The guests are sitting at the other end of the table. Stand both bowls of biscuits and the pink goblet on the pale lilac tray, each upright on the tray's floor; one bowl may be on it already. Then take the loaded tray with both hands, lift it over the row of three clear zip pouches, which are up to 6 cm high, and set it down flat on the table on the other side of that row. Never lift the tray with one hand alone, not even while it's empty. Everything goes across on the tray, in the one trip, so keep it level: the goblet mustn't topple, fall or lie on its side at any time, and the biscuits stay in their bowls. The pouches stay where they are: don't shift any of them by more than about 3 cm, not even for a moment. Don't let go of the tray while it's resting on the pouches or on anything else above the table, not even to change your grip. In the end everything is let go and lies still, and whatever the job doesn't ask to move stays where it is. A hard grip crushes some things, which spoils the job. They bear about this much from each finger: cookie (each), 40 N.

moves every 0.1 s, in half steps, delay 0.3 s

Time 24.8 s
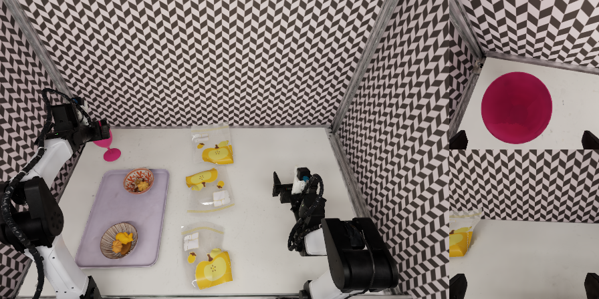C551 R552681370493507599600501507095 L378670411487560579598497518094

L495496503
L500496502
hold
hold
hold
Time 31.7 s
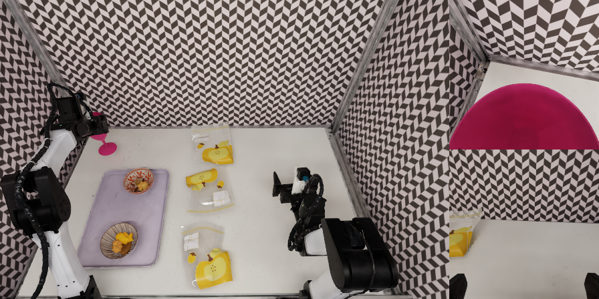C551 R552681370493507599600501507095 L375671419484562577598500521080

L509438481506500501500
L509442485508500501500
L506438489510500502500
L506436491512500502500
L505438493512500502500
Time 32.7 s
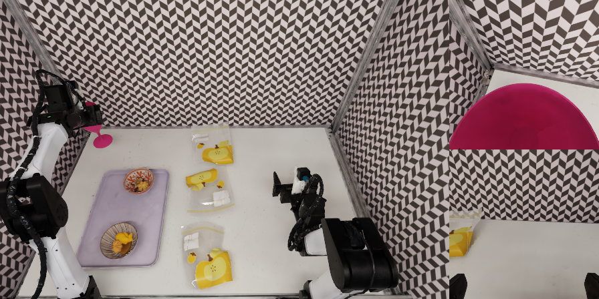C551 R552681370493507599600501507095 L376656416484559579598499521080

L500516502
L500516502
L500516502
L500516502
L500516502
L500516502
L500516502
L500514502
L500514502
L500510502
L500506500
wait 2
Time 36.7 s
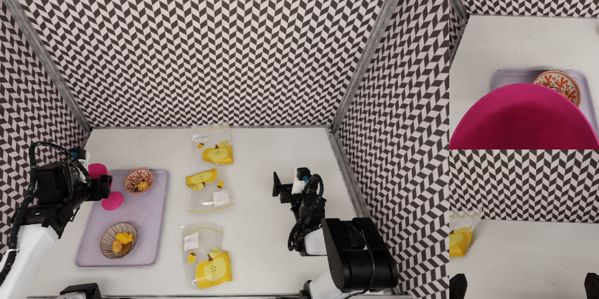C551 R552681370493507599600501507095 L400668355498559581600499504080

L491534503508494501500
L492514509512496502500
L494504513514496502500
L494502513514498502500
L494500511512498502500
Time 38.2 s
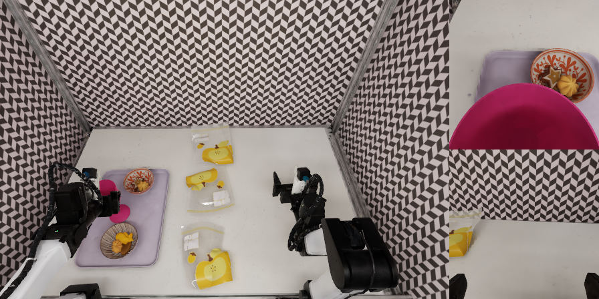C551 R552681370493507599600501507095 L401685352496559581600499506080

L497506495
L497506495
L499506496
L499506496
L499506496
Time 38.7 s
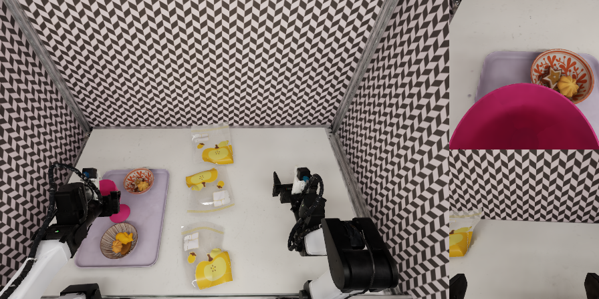C551 R552681370493507599600501507095 L401685352496558581600499506080

L499506496
L499506496
L499506496
L499506496
L499506496
L501506496
L501506496
L499506496
L496506497
L498506498
L501506496
L501506496
L498506498
L498506498
L498506498
L500502498498498502516
L500500500498498502516
L500496502500500500510
L503472517511502498500
L506460523516504499500
L508458526518504499500
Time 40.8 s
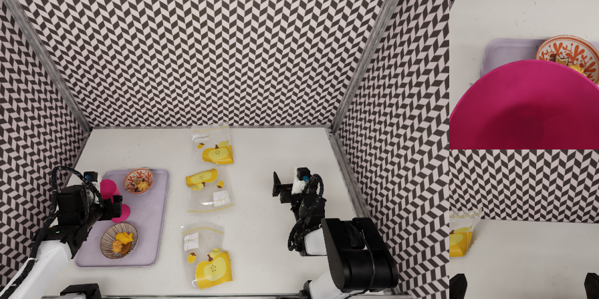C551 R552681370493507599600501507095 L400690349494564577600501508094

L507456528518504499500
L505456527518504499500
L506458525518504499500
L504462521514502498500
L505472515511502498500
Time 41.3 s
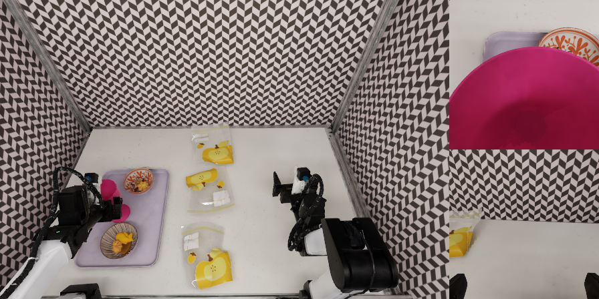C551 R552681370493507599600501507095 L399690348493565576600501508094

L505482509506502499500
L504494503
hold
hold
hold
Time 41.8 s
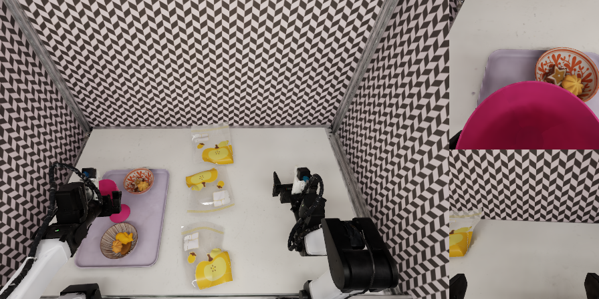C551 R552681370493507599600501507095 L400685352494560580600500508094

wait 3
R471490503491498503500 L501480494
R444482506485498505500 L502456490
R421470511479496506490 L500438486
R421474513472500509490 L497440481
R429494510462504508493 L497456473490500498500
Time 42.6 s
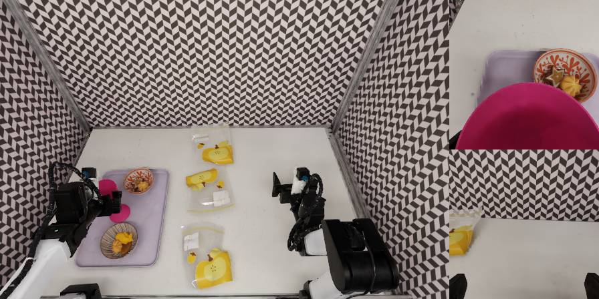C551 R550681370492509599600502508095 L400683352494559581600500507094

R457516505464506506500 L497484473486500498500
R457518503465506504493 L492498464480502497495
R451512504464506506493 L484506454479502494495
R428492506466502508500 L479502448477502494500
R446486505474504508500 L487504457481504495500
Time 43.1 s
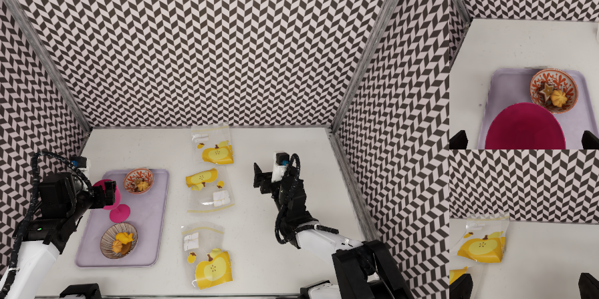C551 R534671372485516598599507514086 L401669351495555584600499506094

R449496501471506505493 L489518449479508492495
R445508501467504504493 L482532440473510489495
R427500501465502504500 L474538428471512489494
R445502501471502503500 L488528443477514490500
R446510495471504503492 L497532445478518488493
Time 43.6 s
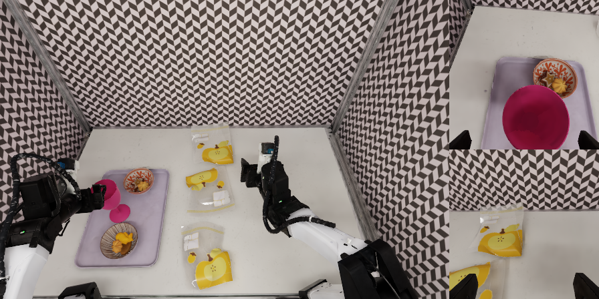C551 R520668374483531594598514513075 L396666344498562579600494508087

R441520492467504504492 L496536442476520486493
R422518490464502506495 L487538437473518483493
R441512492473502505500 L496532451478518486500
R446522484473502503493 L505538460476520484493
R445534480469504503493 L502542464477520482493
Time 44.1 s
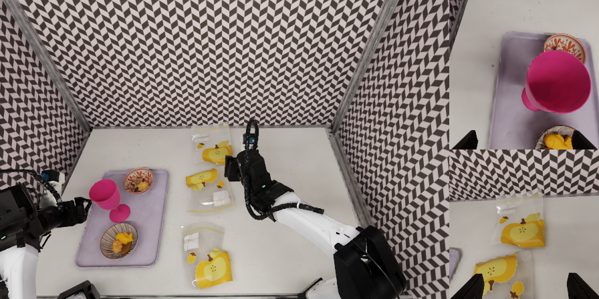C551 R506666375479545587597520513066 L389669333502570571599489508076

R425536477467502504495 L492542464477518480494
R441528479473502503500 L495534471482516485500
R450536475475502504493 L501538484483516483493
R450546471475502504494 L499538494481516482495
R434554468473500505500 L490542500479514480494
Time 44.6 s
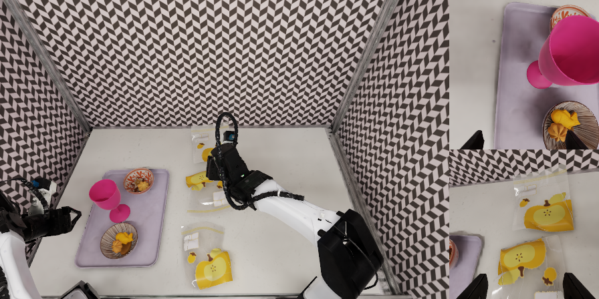C551 R492668373475556579596525512060 L384674327510578562598483506067

R446544472477500504500 L492536497483510483500
R446542472479500506493 L495540503484510485493
R446544470478500508493 L494538513484510485493
R433550466476498508500 L488548524479510482494
R444544470479498506500 L491542517482508485500
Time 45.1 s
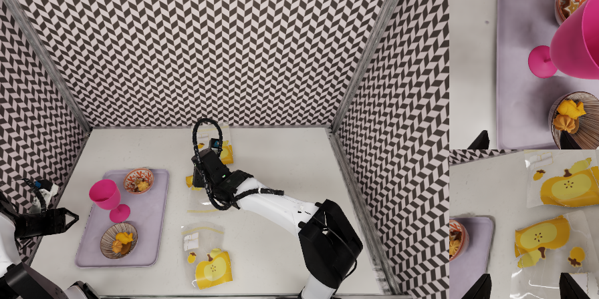C551 R480676368473567569595530509053 L381682328522584550596474502057

R445546468479498506494 L492542521484508487493
R443544468479500506494 L492542525482508489495
R431552464476498508500 L488552536478508486495
R443544468479498504500 L492546523480506488500
R447548466477498504494 L493546519480504488495
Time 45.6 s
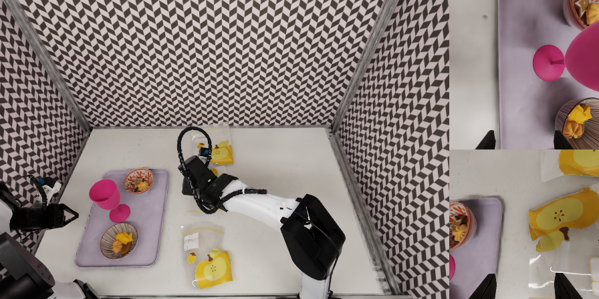C551 R470684364469573561594535506044 L377689334530585542594466501047

R447544468477498504494 L495540519480502488493
R441546467479498506500 L494544523478502486495
R445548464479498504500 L497546518478502486500
R455542468481498503495 L501540508480502486495
R464532475484500501495 L504534503482500489495
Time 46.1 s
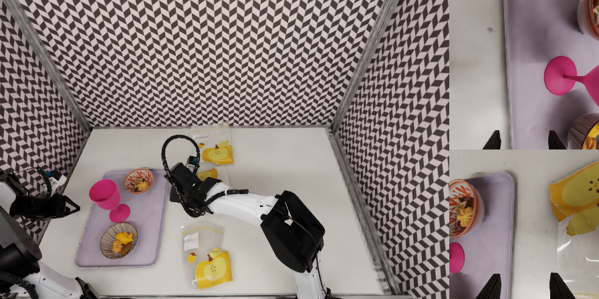C551 R459693359465578552592539504038 L373695343536587535593462499038

R471524481486500502500 L505530497482500489500
R475522481488500500500 L507528493482500489500
R479524480490498500500 L508526491482500489500
R481524480490498498500 L510526488482502489500
R483524483490498498500 L513526486480502486500
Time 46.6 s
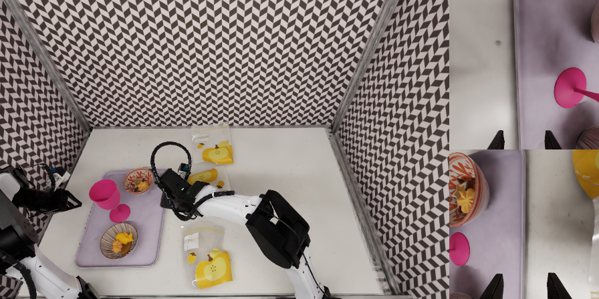C551 R451698355462581545590543501034 L370700349539587530591460499033

R480522484492498499500 L513526484480502486500
R482520485492498499500 L516524480480500486500
R486518485492498497500 L516522476482500489500
R490512488494500497500 L519518475484500489500
R493510491 L517516474484500489500
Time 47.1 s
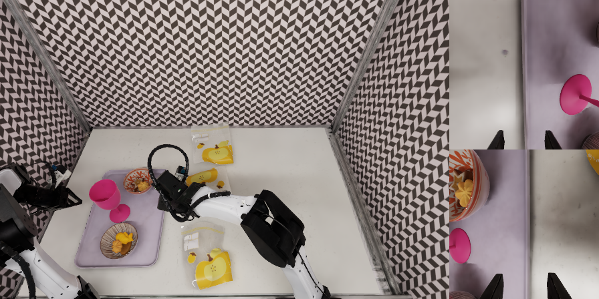C551 R449701354460582541590544500034 L369702352540587528591458499033

R496512489 L517516474484500489500
R495512491 L517516474484500489500
R495512491 L514516476485500491500
R497510491 L511510482491500494500
R501508494 L508504489494500497500
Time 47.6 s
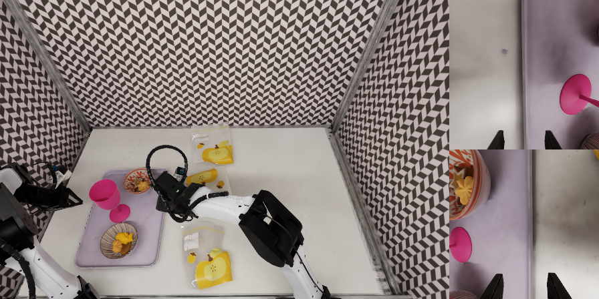C551 R448702353460582541590544499034 L369703352541587526590457500033

R502504498 L505502493
L503502494
L503502496
L502502498
hold
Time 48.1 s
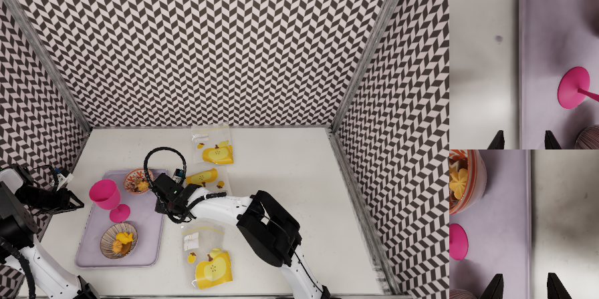C551 R447703352461584539591542499034 L371704349544587522589454503033

hold
hold
hold
hold
R498512500 L504512503
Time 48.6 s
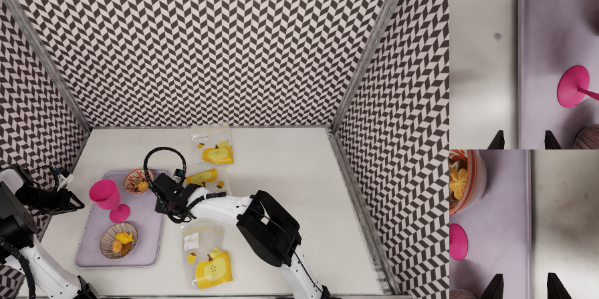C551 R447703352461584539591542499034 L371704349544587521589454503033

R496524499 L508526503
R490536498 L511536504
R484542497 L511538508
R488532498 L504528511
R488528498 L502526513
R488520500 L500524512506500503500
R488516500 L500520510
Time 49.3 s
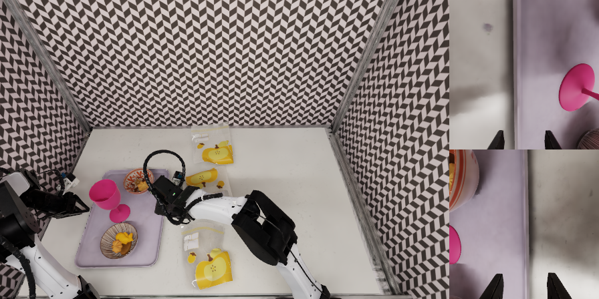C551 R446708352462584538591542499034 L374709348546587519588453503033

R488518500 L502518511
R490516500 L502518511
R491508503 L501514508
R493506503 L499514506
R498506502 L497514506
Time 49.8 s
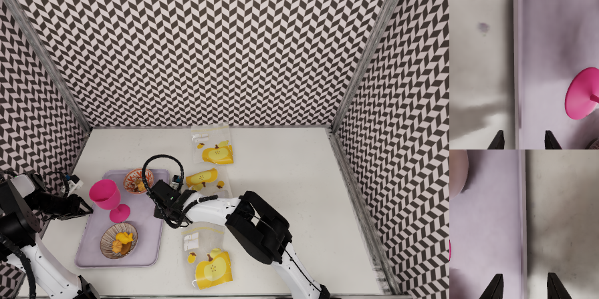C551 R444712351462585538591541499034 L376713348545587520589454503033

R500510500 L498516502
R503516496 L498518502
R505518495 L497512504
R507518493 L495508505
R507516495 L495506507
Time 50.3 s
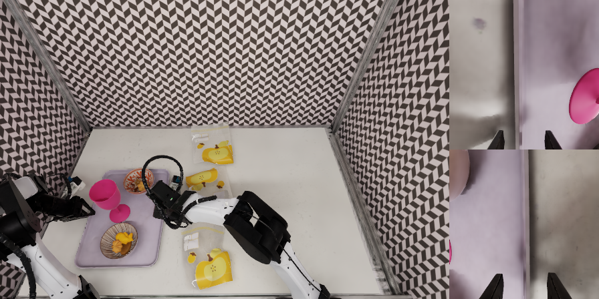C551 R443713352461584538590543499034 L377715348545587520589454503033

R507514495 L495506507
R507514495 L495506507
R507516495 L495506507
R507512495 L495506505
R502506498 L495504505
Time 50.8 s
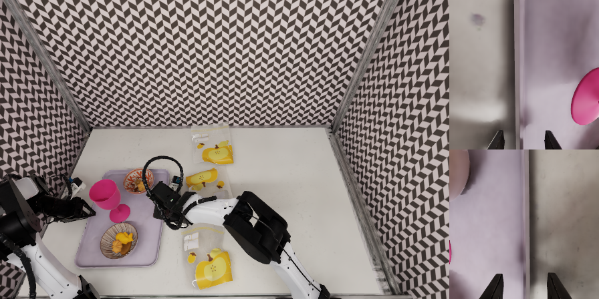C551 R443714352461583539590543499034 L377716347545587520589454503033

L497504504
L498504502
L498504502
R502504498 L498504502
R503508496 L498506500
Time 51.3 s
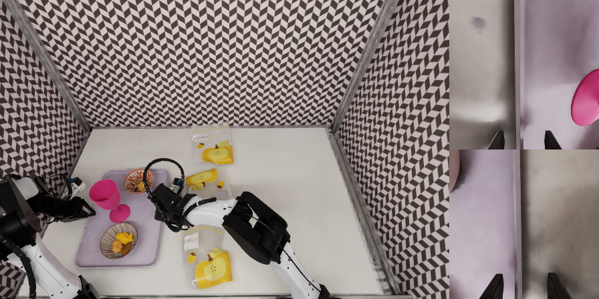C551 R444715351461583539591542499034 L377716348545587521589454502033

R505510497 L498504500
R505512497 L500504500
R507512495 L500504500
R509512493 L500504500
R509512493 L498504500
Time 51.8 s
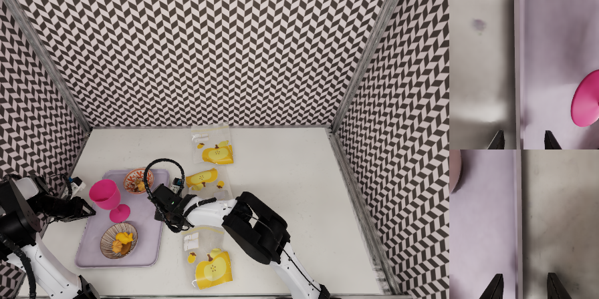C551 R444715351461583540590543499034 L377716348545587521589454502033

R510512492 L498504500
R512512492495500495500 L498504500
R512512492495500495500 L500504500
R512512492495500495500 L500504500
R510512492495500495500 L500504500
R510512492497500495500 L498504500
R510512492 L498504500
R497516495497500495467 L499512504500500500467
R484520501497500495467 L501518508500500500467
R481508503496500497486 L501504504498500500487
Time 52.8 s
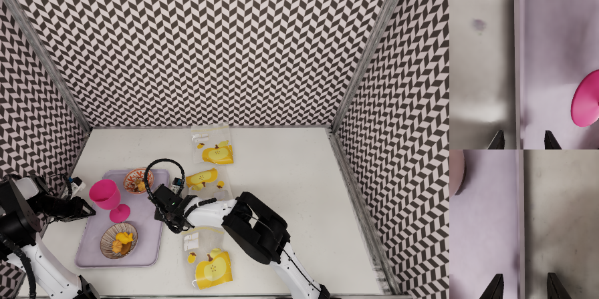C551 R443715352460582541590545499033 L377716348545587521589454502033

R493508503497500493500 L494498501
R493496503 L494486501
R493484503 L494474501
R493468503 L491458503
R491452505 L491444503
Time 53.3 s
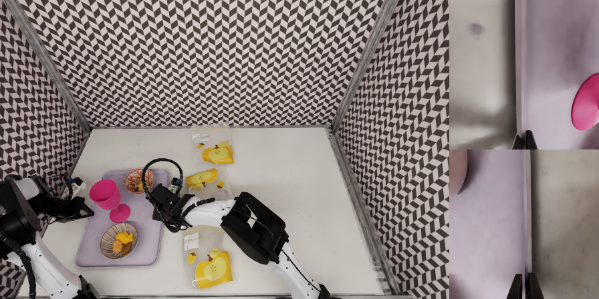C551 R442715351460583540590544499002 L377717349546586522588452502002

R491454505 L493444503
R493458507 L493450505
R492460509 L495454507503500505499
R492462509 L495454507503500505499
R494462509 L495454507503500505499
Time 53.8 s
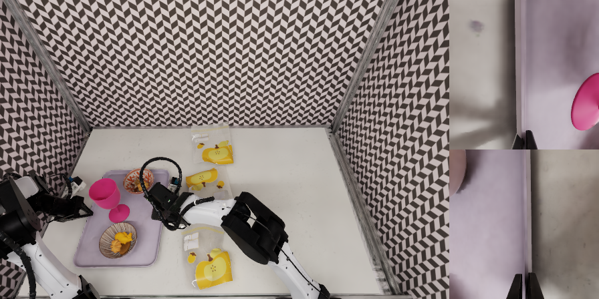C551 R442714351461584538590543497002 L377716348546586520588452503002

R492464511506500503499 L495456507505500505499
R494466511508500503499 L494458509507500505499
R494470513508500503499 L494464509508500503499
R496476511508500503499 L496474510508500503499
R498478512506500503499 L499486508
